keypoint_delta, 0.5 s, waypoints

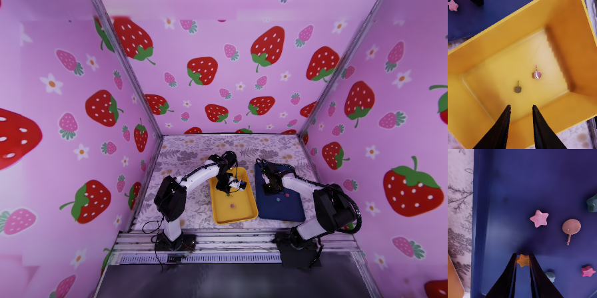R 269 866 363, -3 99 12, 98 1 20, 19. L 25 776 342, 27 95 -13, -35 -3 -94, 33. Camera 889, 0 78 63, 100 0 0

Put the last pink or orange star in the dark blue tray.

R498506500489500496516499501 L500556508488505512486503504
